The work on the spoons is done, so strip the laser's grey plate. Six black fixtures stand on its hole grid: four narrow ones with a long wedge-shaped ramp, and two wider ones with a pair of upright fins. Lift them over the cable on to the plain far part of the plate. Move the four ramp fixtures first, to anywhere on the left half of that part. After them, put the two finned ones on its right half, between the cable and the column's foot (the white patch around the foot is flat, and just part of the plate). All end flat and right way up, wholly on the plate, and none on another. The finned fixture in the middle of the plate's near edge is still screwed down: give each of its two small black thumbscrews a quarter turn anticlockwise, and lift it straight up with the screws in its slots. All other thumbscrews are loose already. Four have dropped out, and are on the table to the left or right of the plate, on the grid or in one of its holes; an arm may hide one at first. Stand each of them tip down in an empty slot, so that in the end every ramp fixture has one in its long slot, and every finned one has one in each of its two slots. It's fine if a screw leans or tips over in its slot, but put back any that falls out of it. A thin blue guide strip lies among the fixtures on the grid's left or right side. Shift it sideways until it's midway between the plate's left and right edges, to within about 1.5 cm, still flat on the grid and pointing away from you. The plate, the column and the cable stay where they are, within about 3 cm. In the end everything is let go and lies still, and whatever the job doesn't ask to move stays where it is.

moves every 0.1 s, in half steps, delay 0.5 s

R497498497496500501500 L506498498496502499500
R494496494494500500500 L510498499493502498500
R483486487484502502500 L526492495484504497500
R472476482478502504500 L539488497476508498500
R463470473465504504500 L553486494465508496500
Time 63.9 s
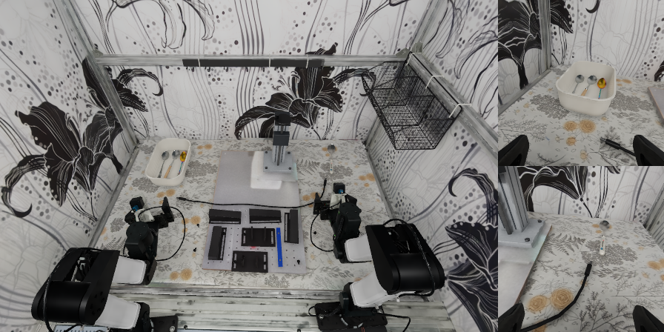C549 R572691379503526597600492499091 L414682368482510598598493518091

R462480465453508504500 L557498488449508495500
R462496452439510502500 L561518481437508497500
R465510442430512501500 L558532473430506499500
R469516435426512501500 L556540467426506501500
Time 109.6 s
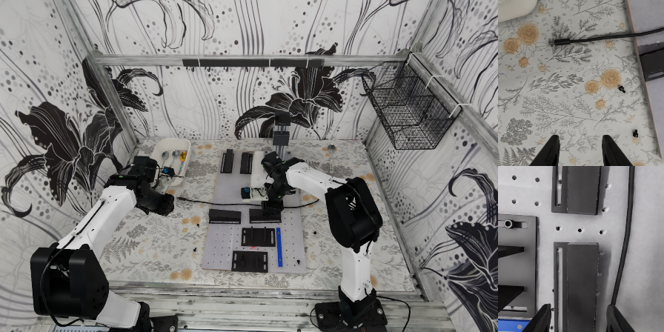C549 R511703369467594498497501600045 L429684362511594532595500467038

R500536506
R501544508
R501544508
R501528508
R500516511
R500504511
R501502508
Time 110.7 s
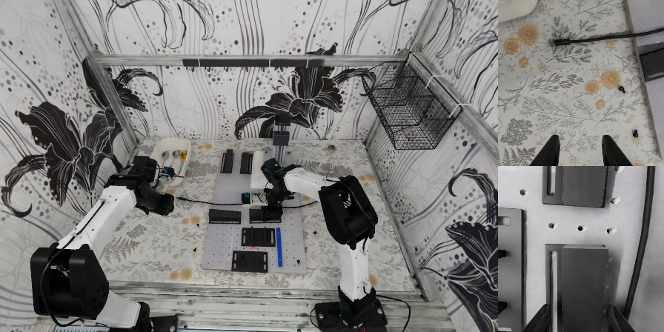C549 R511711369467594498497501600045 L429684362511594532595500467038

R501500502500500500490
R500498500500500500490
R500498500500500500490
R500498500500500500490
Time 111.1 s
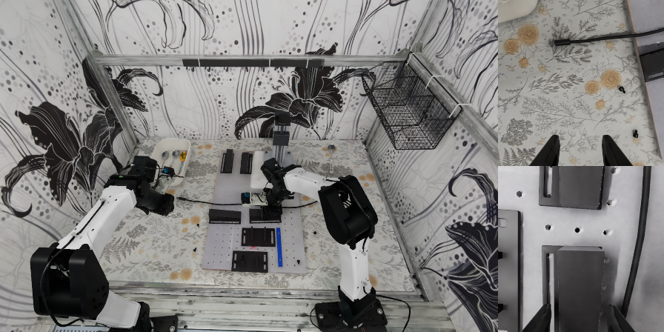C549 R511711369467594498497501600043 L429684362511594533595500467038

R501498502500500500490
R500498500500500500490
R500498500500500500495
R500498500500500500495
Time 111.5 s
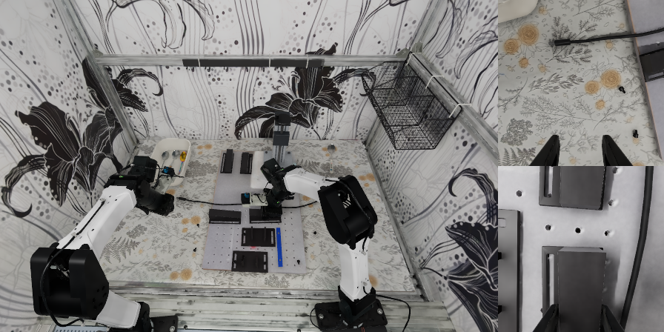C549 R510711369467594498496501600030 L429684362511594533595500467038

R500492500500502500495
R500488500500500500505
R500470500
R499454503
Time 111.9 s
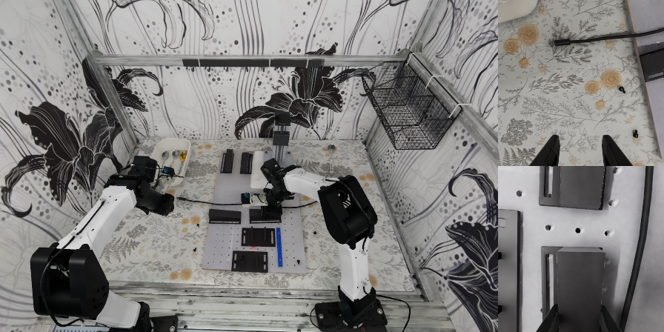C549 R510711369467594498496500600029 L429684362511594533595500467038

R499432504
R498416505503502503500
R498414507503510503500
R497414510503516503500
R493430517503528503500
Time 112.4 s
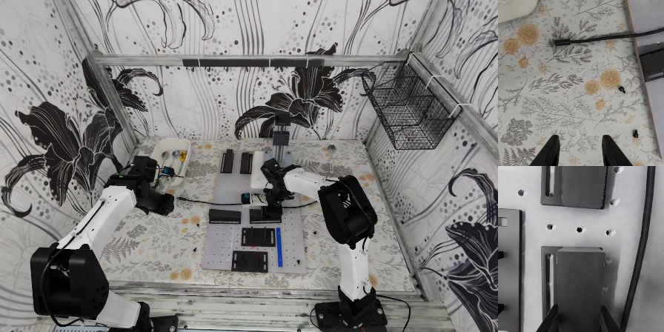C549 R511710369467594497496502600029 L429684362511594533595500467038

R492446524503538503500
R490462531503548501500
R489470540504556501500
R485474548507560502500
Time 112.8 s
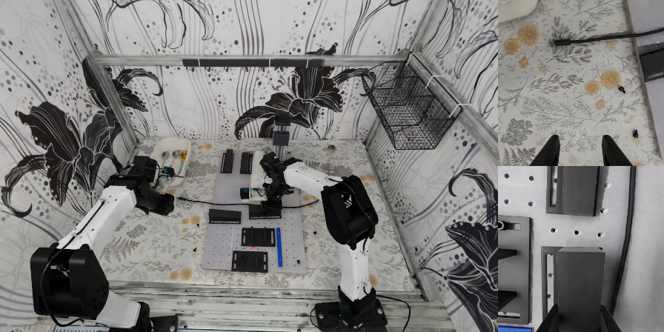C549 R510702370467594497498502600029 L429684362511594533595500467038

R482480551509562501500
R479484554509562501500
R478486557509562501500
R477490561509562501500
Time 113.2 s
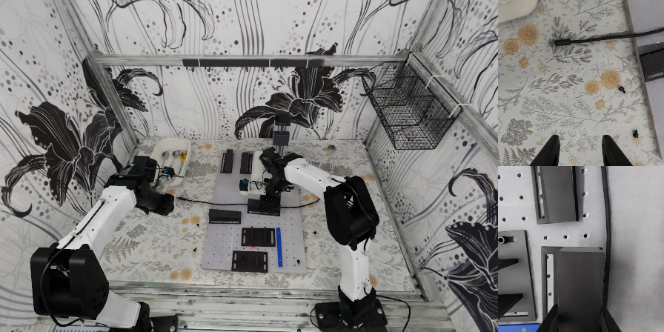C549 R509699373467594501517505598029 L429684362511594533595500467038

R478494559507564502500
R478494559507564502500
R480492558509564501500
R481492560510564503500
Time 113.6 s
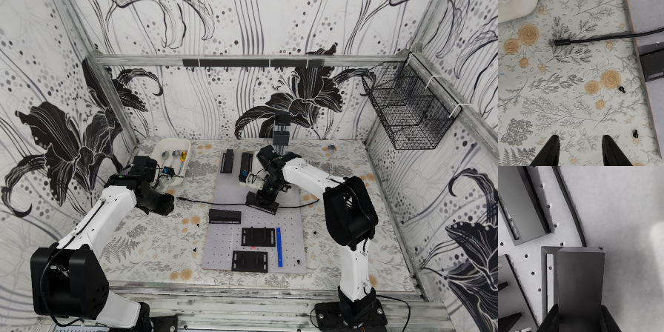C549 R507699378469595510543504590029 L429684362511594533595500467038

R480490558511564502500
R480490558511564502500
R480490558511564502500
R482490557511564500500
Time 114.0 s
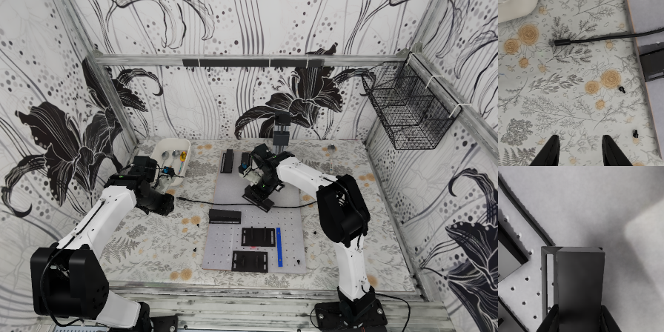C549 R505700384474595517566505575029 L429684362511594533595500467038

R487492553509566501500
R490492550508566499500
R493494547508566499500
R494496542508562497500
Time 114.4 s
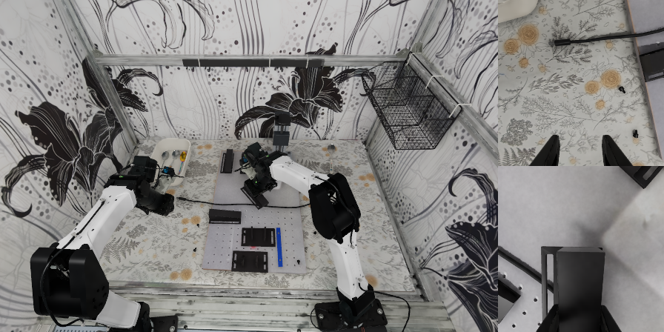C549 R501701390480595524584504554029 L429684362511594533595500467038

R495500540508558497500
R501496527507544495500
R505502520507534495500
R505502515507528495500
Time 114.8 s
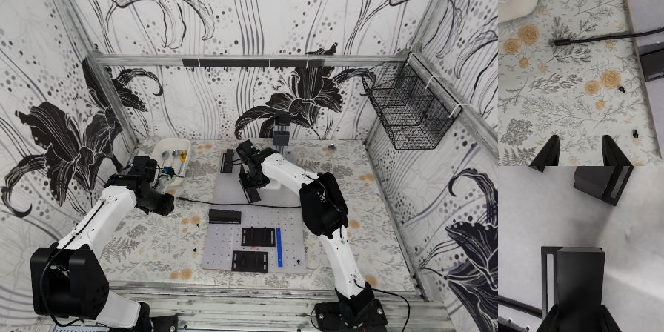C549 R498702397487594530596505528029 L429684362511594533595500467038

R502502518509524495500
R500504519509518497500
R499504515511512496500
R500504513511510496500
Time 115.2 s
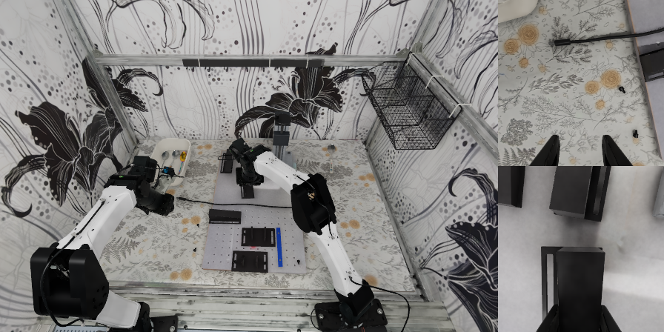C549 R497704401494595532600504507029 L429684362511594533595500467038

R500506513511508496500
R500508513509506497500
R500502513511506496500
R498498513511506496500
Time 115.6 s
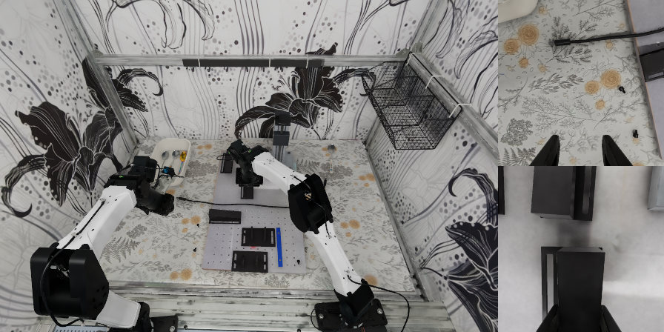C549 R497706402496595531600504500029 L429684362511594533595500467038

R500498513509506497500
R500496513509504495500
R500496513509504495500
R498496511509504497500
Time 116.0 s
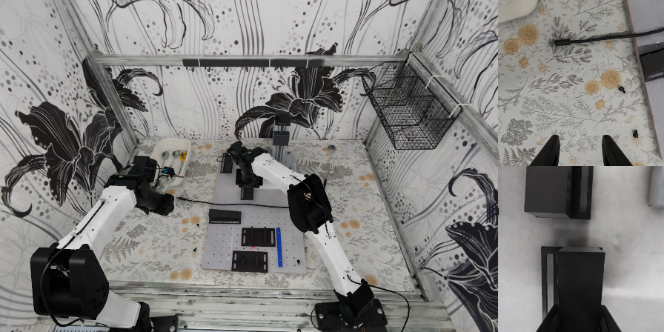C549 R497708402496595532600504499029 L429684362511594533595500467038

R497494510508502499500
R497494510506502500500
R501496504
R503498501
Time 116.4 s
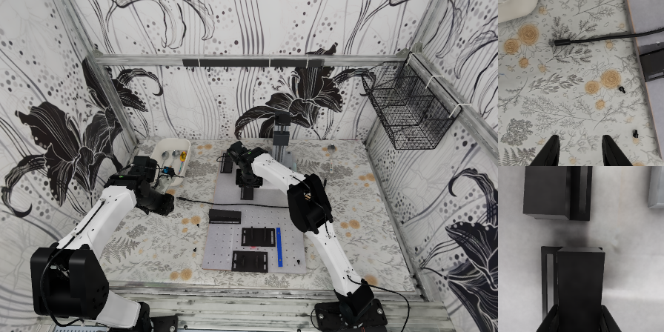C549 R497708402498595533600503498029 L429684362511594533595500467038

hold
hold
hold
R501502497
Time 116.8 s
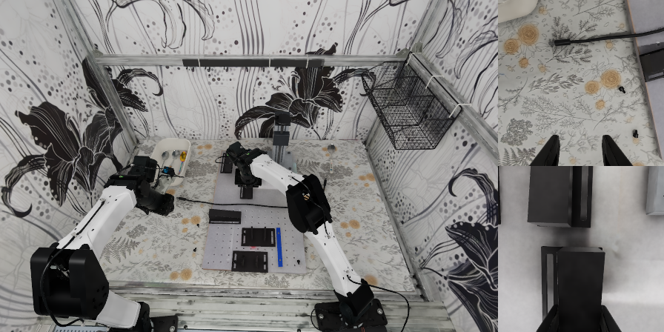C549 R497708404499593536600502497029 L429684362511594533595500467038

R501506497497500499500
R501510497
R503514497
R503516497495500498500
R502520495
R502522495495500498500
R502520495495500498500
R503516497
R503514497
R503514497
R503512497
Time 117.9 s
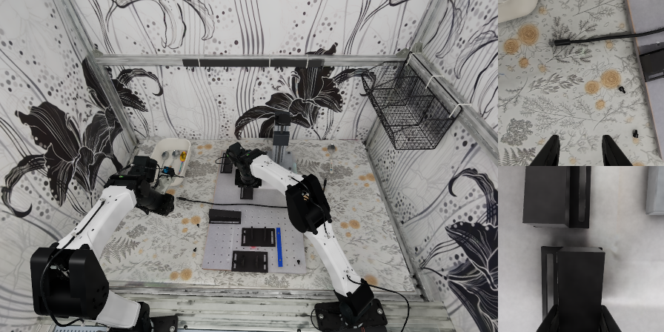C549 R497709404500593535600501497029 L429684362511594533595500467038

R503512497
R503510497
R503510497
R501508497
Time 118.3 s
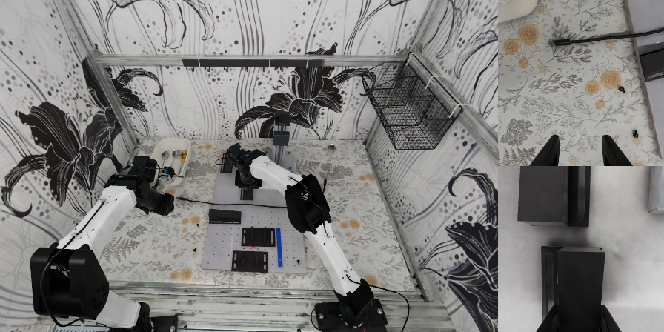C549 R497710404500594535600501497029 L429684362511594533595500467038

R501504497
hold
hold
R501502497497500499514
R501502497497500499509
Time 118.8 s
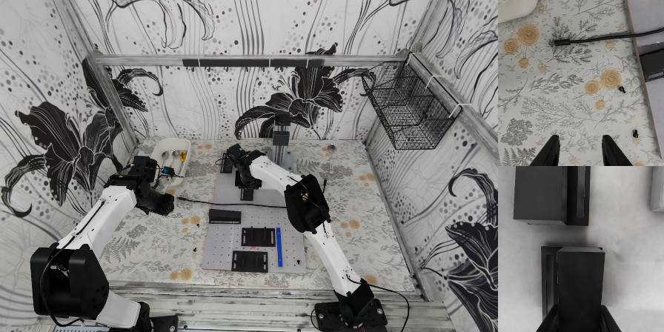C549 R497711404501594534600501497029 L429684362511594533595500467038

R499500498498500501505
R498496501
R497494503
R496494501
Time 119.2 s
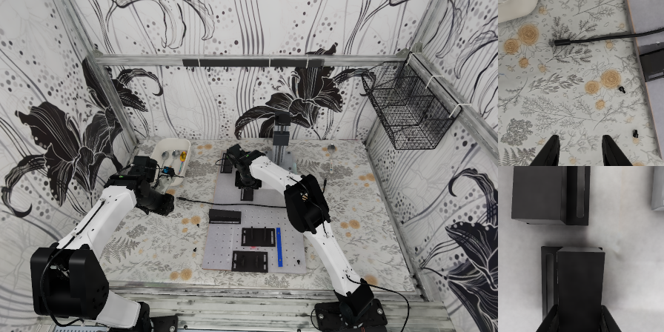C549 R497711403501594534600500497033 L429684362511594533595500467038

R496494501
R498490501
R499484503
R501468502
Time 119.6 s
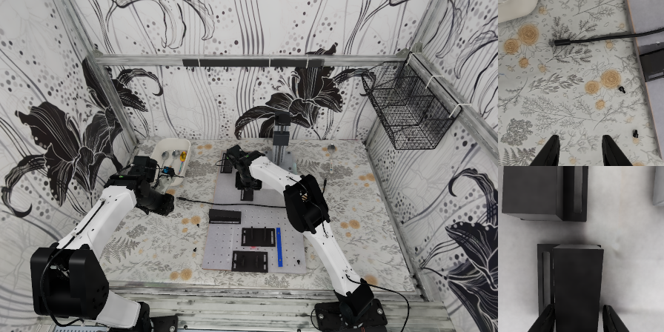C549 R498712403501594533600500497039 L429684362511594533595500467038

R500454500
R501440497
R504430492499498498500
R502438487501490497500
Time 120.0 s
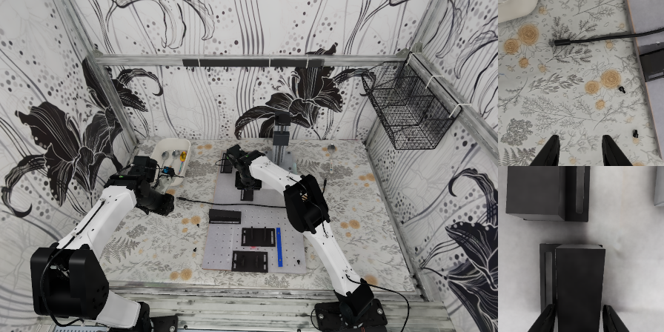C549 R497711403501594533600500497039 L429684362511594533595500467038

R502458476498484494500
R496476465500470494507
R484474461507460495507
R473472459513450500500
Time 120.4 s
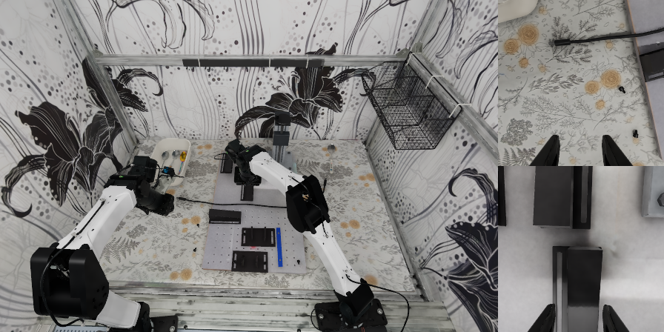C549 R496701405499593536600503497039 L429684362511594533595500467038

R457460468520442508500
R449458476524440513500
R448460480526438514500
R448464478526438514500
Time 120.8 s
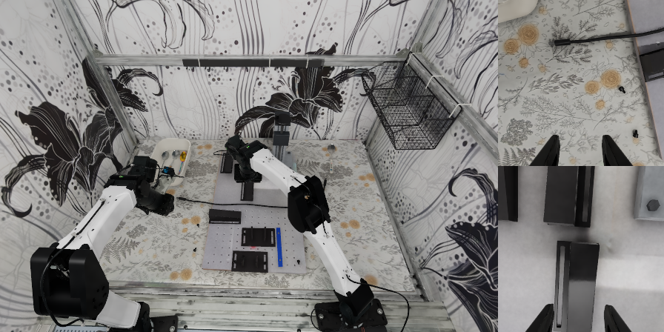C549 R498702400500595532600498505045 L429684362511594533595500467038

R447466476524438515500
R446466474524438515500
R446466474523438517500
R448466472523438517500
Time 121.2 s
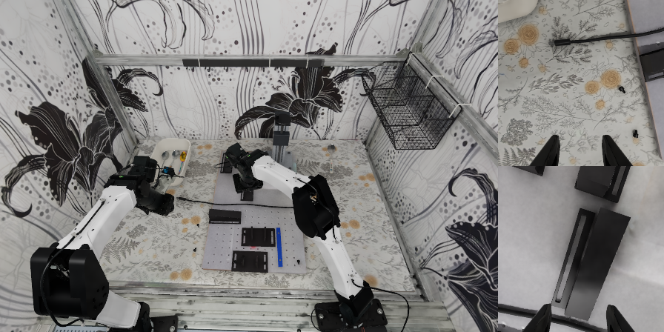C549 R494702393491594533595499531045 L429684362511594533595500467038

R447464470522436520500
R448464467522436520500
R448464465520436521500
R447466464520436521500
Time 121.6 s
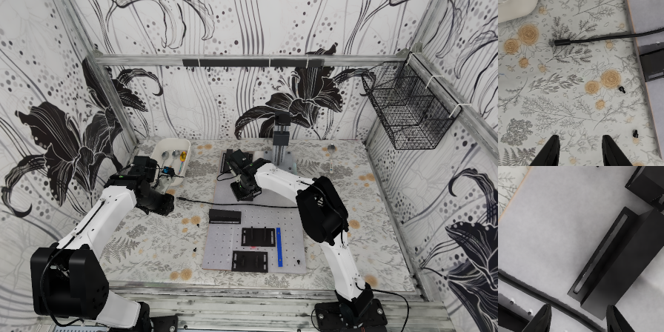C549 R490704388478592533583500556045 L429684362511594533595500467038

R447466459518434521500
R449468457516434522500
R451466456517436524500
R460464465516452520500
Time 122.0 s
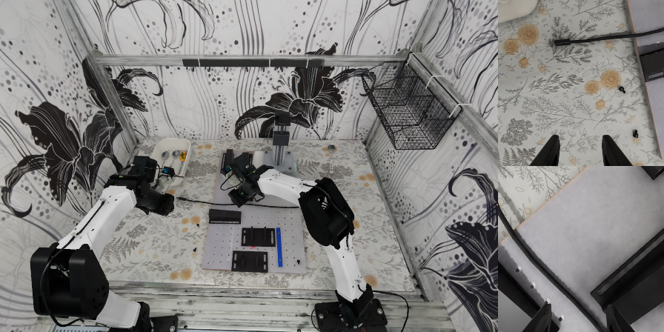C549 R485705383465589529565501576045 L429684362511594533595500467038

R465466466513456519500
R467466467511458519500
R467468467510458518500
R473472471510466516500
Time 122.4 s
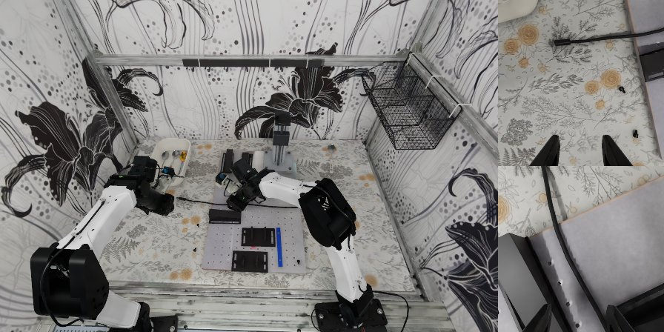C549 R480705378452586519541502591045 L429684362511594533595500467038

R475476473507470514500
R475478473507470514500
R475482473505470513500
R479484476505474513500
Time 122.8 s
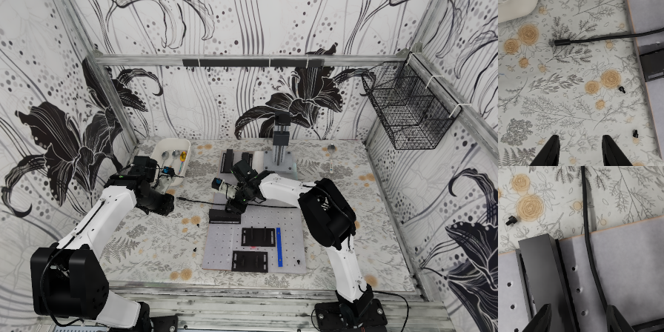C549 R477705375445582512524502597045 L429684362511594533595500467038

R481486477504476511500
R482488479503478509500
R483490483503484508500
R486490486502488506500
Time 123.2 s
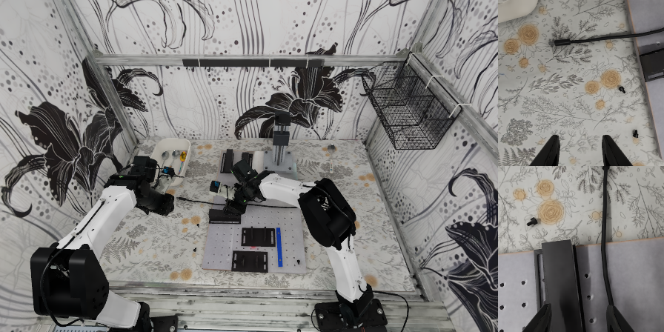C549 R475704372441580507513501599045 L429684362511594533595500467038

R487492488500490506500
R487492488500490506500
R487492488500492506500
R490494491499494504500
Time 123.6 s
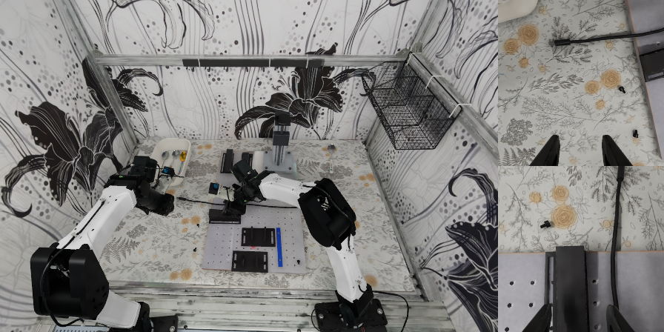C549 R474703371438579504506500600045 L429684362511594533595500467038

R494496494
R495496498
R498498501
hold
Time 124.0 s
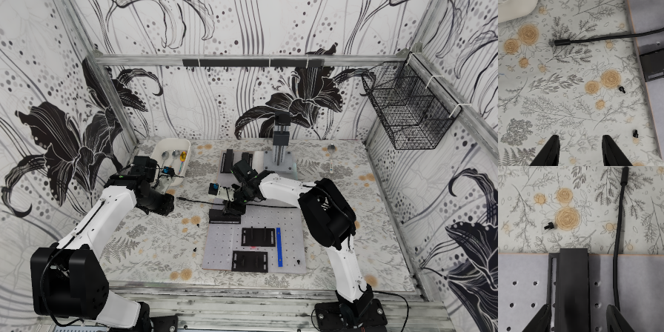C549 R473703370437578502504500600045 L429684362511594533595500467038

hold
R499504503
R499510503
R499526503
